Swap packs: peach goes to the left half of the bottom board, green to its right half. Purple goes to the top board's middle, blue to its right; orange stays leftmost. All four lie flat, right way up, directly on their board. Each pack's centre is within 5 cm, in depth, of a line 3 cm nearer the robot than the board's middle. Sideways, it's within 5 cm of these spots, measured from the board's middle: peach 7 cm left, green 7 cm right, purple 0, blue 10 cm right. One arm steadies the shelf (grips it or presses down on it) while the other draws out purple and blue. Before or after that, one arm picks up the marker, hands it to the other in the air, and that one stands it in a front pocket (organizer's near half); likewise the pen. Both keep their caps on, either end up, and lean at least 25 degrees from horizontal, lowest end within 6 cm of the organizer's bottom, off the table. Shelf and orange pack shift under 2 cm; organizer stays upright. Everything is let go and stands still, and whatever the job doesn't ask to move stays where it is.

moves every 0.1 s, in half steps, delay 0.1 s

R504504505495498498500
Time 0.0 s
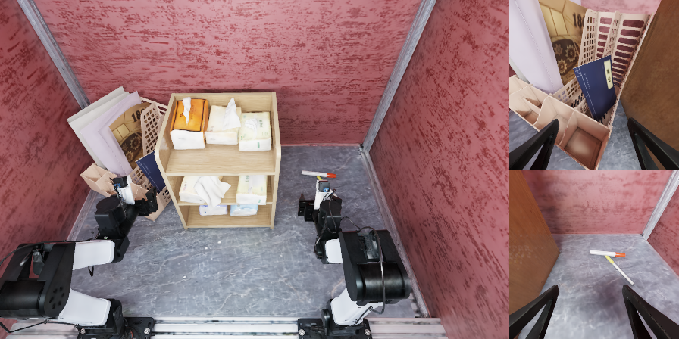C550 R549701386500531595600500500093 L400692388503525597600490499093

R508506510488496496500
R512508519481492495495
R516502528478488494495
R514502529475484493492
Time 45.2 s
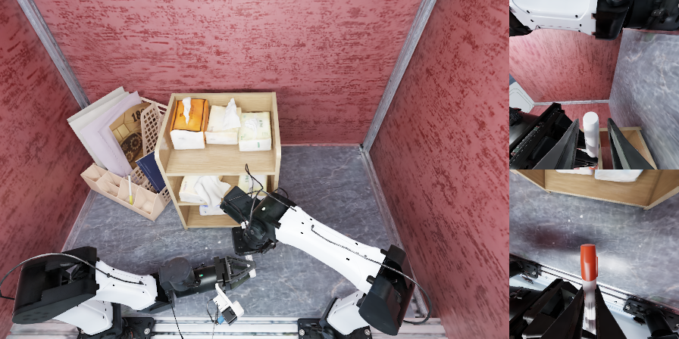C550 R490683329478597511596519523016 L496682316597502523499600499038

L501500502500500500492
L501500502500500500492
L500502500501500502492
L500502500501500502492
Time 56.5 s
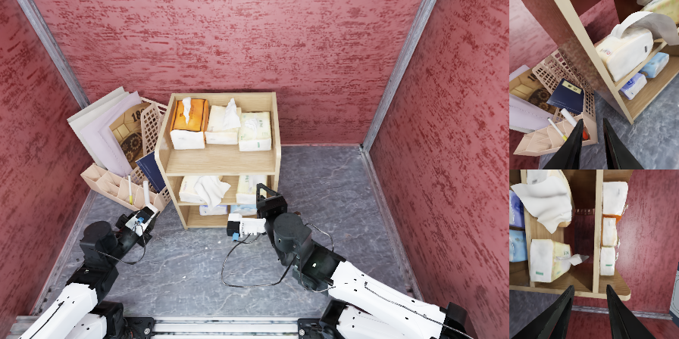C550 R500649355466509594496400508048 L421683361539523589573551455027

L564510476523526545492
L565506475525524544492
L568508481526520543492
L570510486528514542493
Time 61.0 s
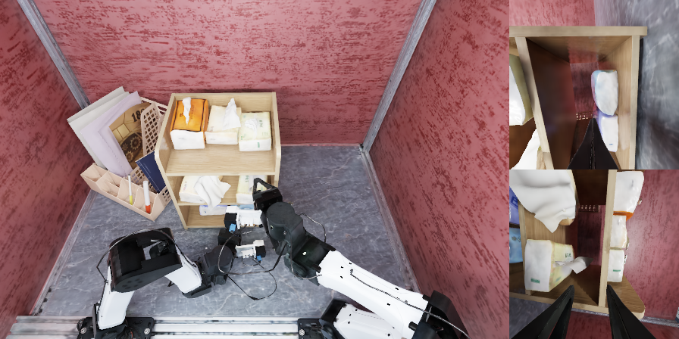C550 R498652364468512594494401511049 L483706366525512596496599489000

R469474552507496506500 L510500572506506498500
R469476556506496504500 L507500575504506498500
R468476554506496504500 L505500574504506498500
R478474535507494506495 L505502569503506501500
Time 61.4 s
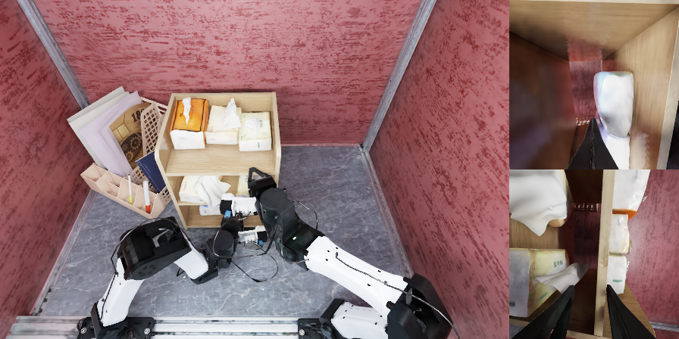C550 R495652372468513594494401511048 L483706377525509597497600492000

R484474519507496506495 L506506567501508502500
R490478506507496506492 L506506545499508503500
R491480504506496504492 L502510542497506503500
R491482504505496502492 L503514538498506505500
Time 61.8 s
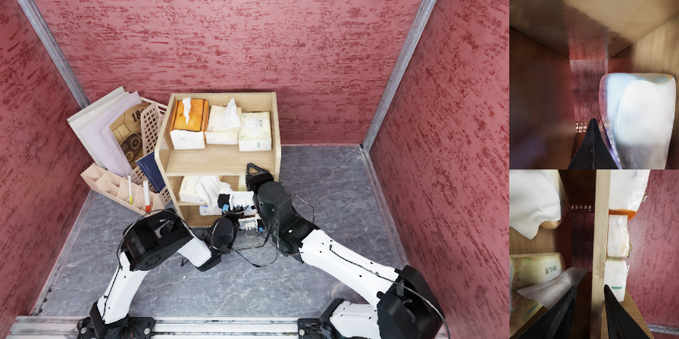C550 R493651375467512594495401510040 L484705387525506597499600494000

R493484505505498502492 L503516538496506506500
R495486504505500502492 L498518527496504506500
R497492503503500501492 L499516513495504504500
R498498501500500500492 L500520506492504506500
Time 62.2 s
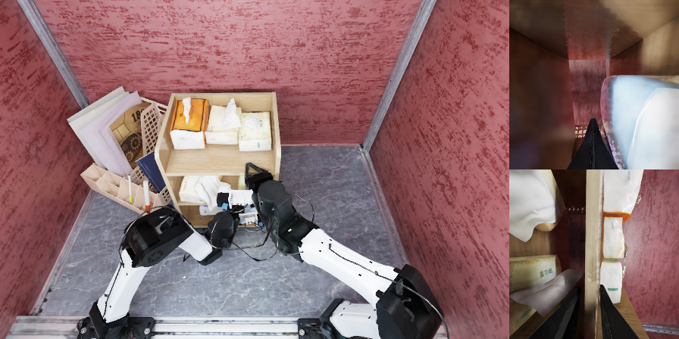C550 R493649375466509594496400509028 L484705391526506596499600494000

R498498501500500500492 L500524504488504507500
R500500500500500500492 L500528504485504506500
R500504500500500500492 L498528505483502505500
R500502500500500500492 L497530503481502506500
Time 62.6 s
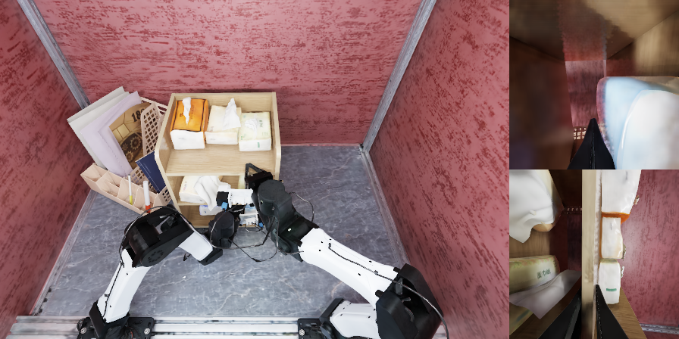C550 R492648375466509594496400508016 L484707391526508596497600492000

R500504500500500500493 L494534502479502507500
R500502500500500500495 L494538500475504508500
R500502500500500500495 L494542500473504509500
R500502500499500498506 L494544500473504509500
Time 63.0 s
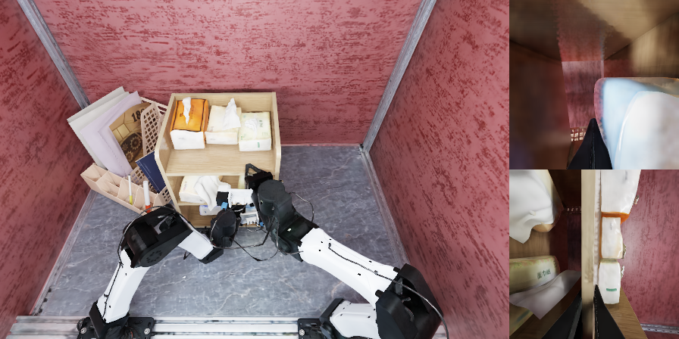C550 R492648375466509594497400508014 L485707392526512596497599488000

L491548499473504509500
L490546498476504510500
L490544498478504509500
L490542496480502510500
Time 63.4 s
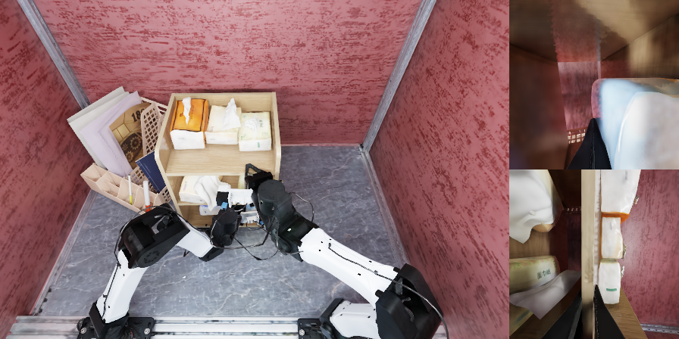C550 R492648375466509594497400508014 L485708392526517595497599484000

L490542496482502509500
L488542496482502509500
L488542496482504509500
L488540496485502511500
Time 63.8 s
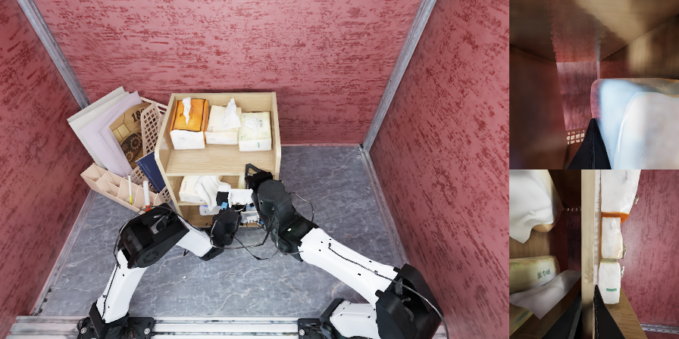C550 R492648375466509594497400508014 L485708392527518595497598483000

L488540496485502511500
L487538495487500512500
L487536495489500511500
L487534495491498510500
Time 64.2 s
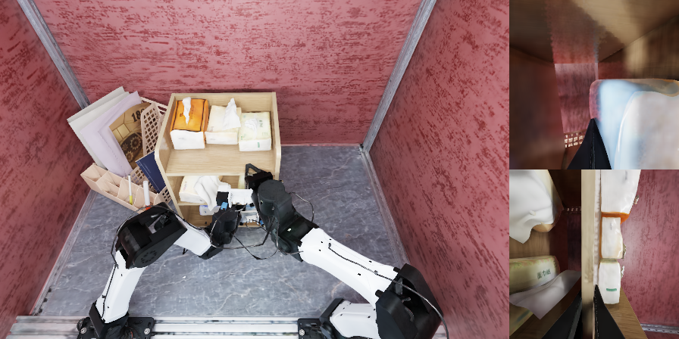C550 R492648375466509594497400508014 L486709392529520594497598480000

L487532495493498509500
L487530495493498509500
L489528494495498509500
L490526496495498509500
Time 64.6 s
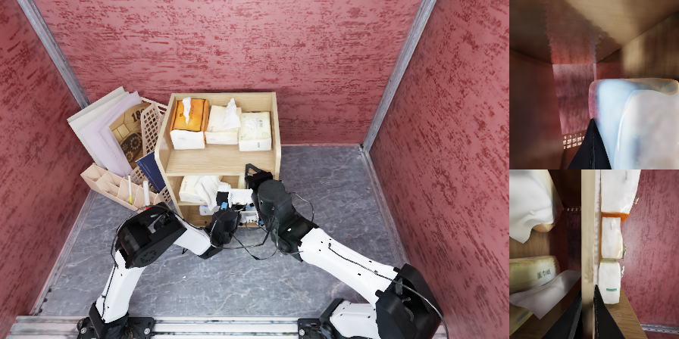C550 R492648375466509594497400508014 L486710392529521593496598479000

L489524494495498509500
L490524496495498509500
L490524496497498508500
L491522495497498508500
L491520495497498508500
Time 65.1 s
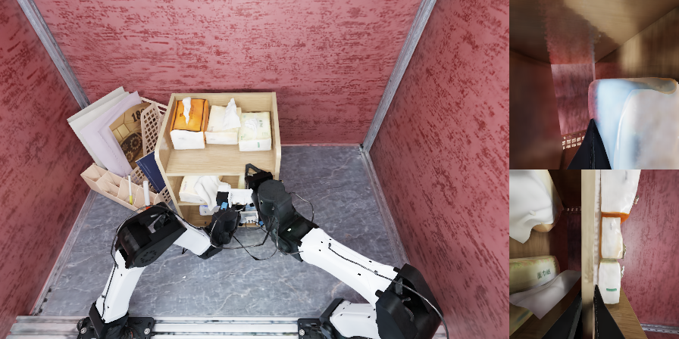C550 R492648375466509594497400508014 L485710392529522593496597478000

L492520497497498508500
L492520497497498508500
L492520497497498508500
L492520497497498508500
L492520497497496508500
L492520497497498508500
L492518497497498508500
L492518497497498508500
L492520497497498508500
L494522474492498508500
L496526454487498510500
L499528434483498511500
L503528423481498512500
L511528417480500510500
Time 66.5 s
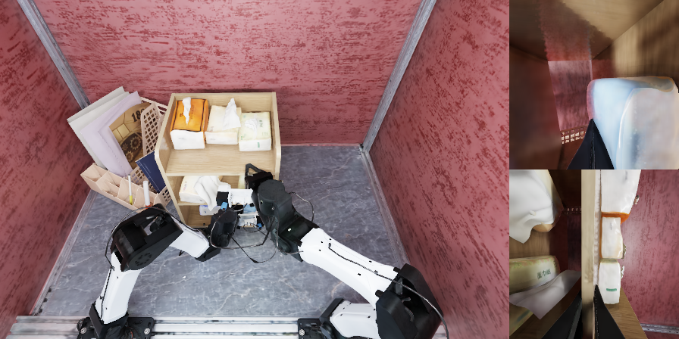C550 R492648375466509594497400508014 L483711388526526593494597474000

L516528413482502509500
L517526415482504509500
L517526415484504509500
L515526437488506507500
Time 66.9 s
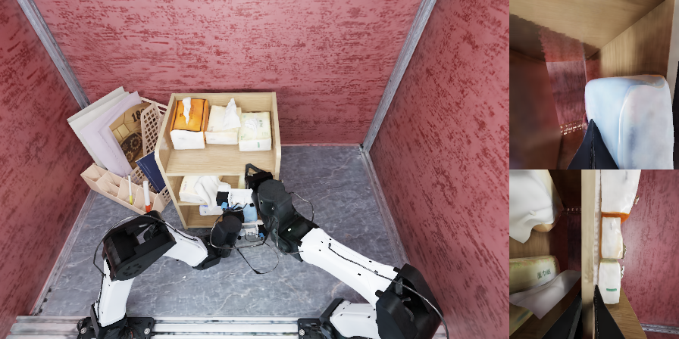C550 R492648375466509594497400508014 L484711378524532592493595469000

L514524455490506506500
L514498471492508506500
L513472475493508505500
L514454477493508505500
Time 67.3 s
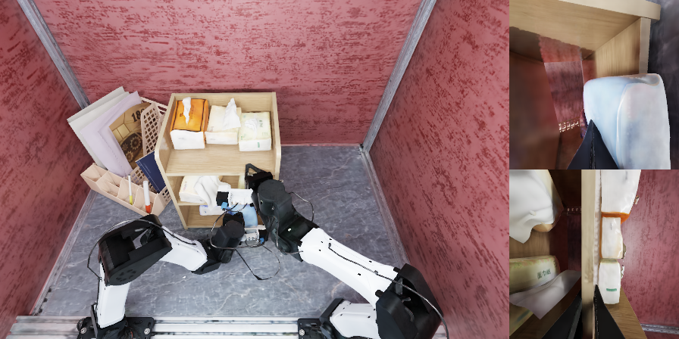C550 R492649375466509594497400508014 L483711374522536591492593465000

L518436482498508501500
L525438487502506495500
L530440494507506491500
L537440500511506485500
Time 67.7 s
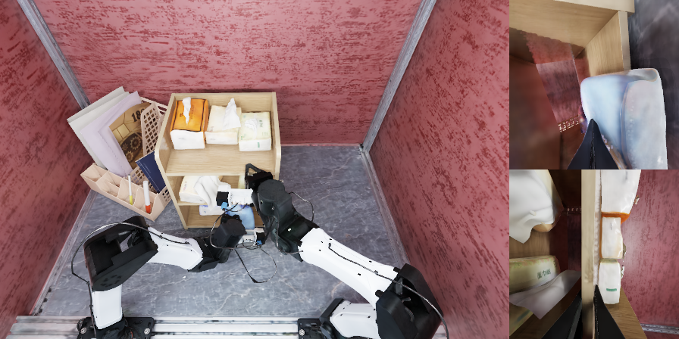C550 R492649375466509594497400508014 L481711371520544587483589459000

L538440502512506482500
L538438502512506482500
L538438502514506481500
L538440502514504481500
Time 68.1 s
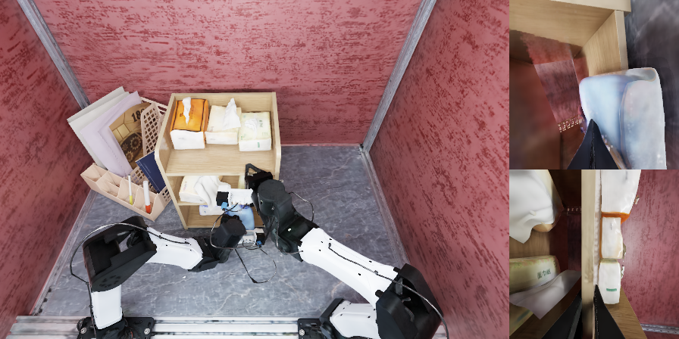C550 R492649375466509594497400508014 L481711371520545587482589458000

L535442505514504481500
L528446510512502482500
L517452515511500485500
L510464513508498488500
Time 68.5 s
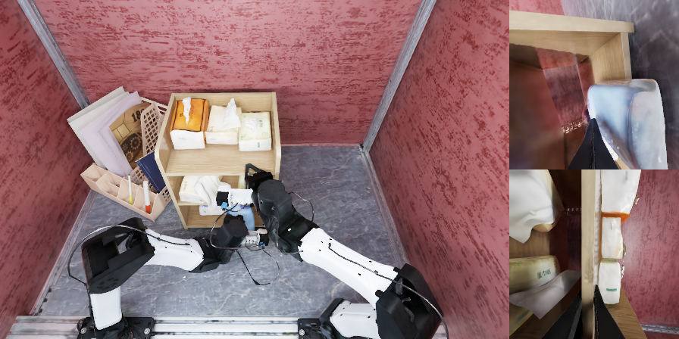C550 R492649375466509594497400508014 L485707370524542587484590460000

L504480509505498491500
L500494504
hold
L498504501
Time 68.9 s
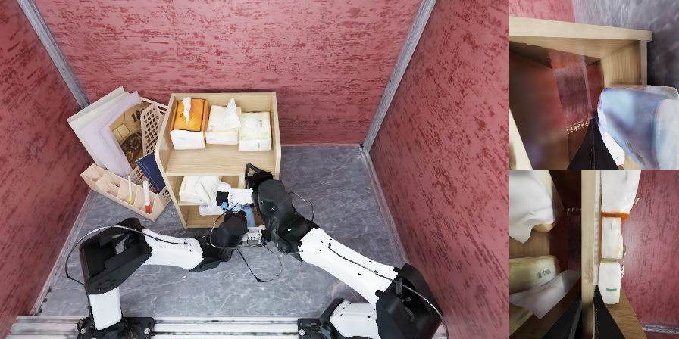C550 R492649375466509594497400508014 L486703371526538589488592463000

L496506500
L496506500
L496506500
L496506500
L496506500
L496506500
L496506500
L489504474503498501500
L482500447504496500500
L475496424508492499500
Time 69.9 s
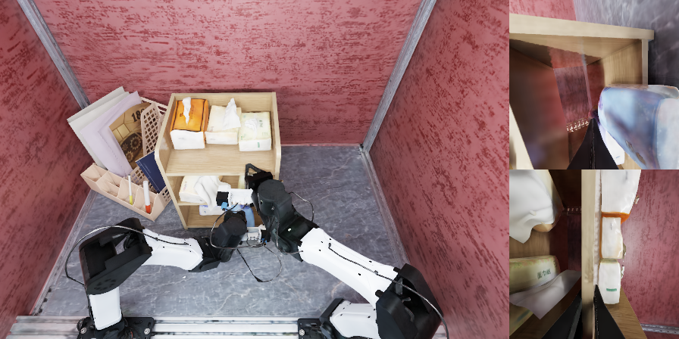C550 R492649375466509594497400508014 L485704370525538589488592464000

L480484411511492495500
L484480440510492492500
L477484445510488492505
L473486440510486494505
